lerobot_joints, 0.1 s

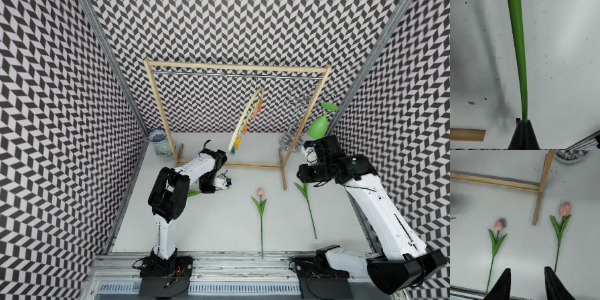R joints 14 72 82 -71 0 8, 279 -228 266, 44 11 -89, 14 -99 -6, 36. L joints -28 115 85 -71 -10 51, 308 176 63, -7 24 -97, -98 -18 3, 4. Camera -108 72 902, 62 0 -78, 0 -100 0
{"right_j1.pos": 14.4, "right_j2.pos": 72.4, "right_j3.pos": 81.7, "right_j4.pos": -71.1, "right_j5.pos": 0.1, "right_j6.pos": 7.5, "right_grip.pos": 38, "left_j1.pos": -28.0, "left_j2.pos": 114.7, "left_j3.pos": 85.5, "left_j4.pos": -70.6, "left_j5.pos": -9.6, "left_j6.pos": 50.7, "left_grip.pos": 4}

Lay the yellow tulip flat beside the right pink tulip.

{"right_j1.pos": 14.4, "right_j2.pos": 72.4, "right_j3.pos": 81.7, "right_j4.pos": -71.1, "right_j5.pos": 0.1, "right_j6.pos": 7.5, "right_grip.pos": 39, "left_j1.pos": -32.3, "left_j2.pos": 110.7, "left_j3.pos": 84.5, "left_j4.pos": -70.6, "left_j5.pos": -11.2, "left_j6.pos": 60.5, "left_grip.pos": 0}
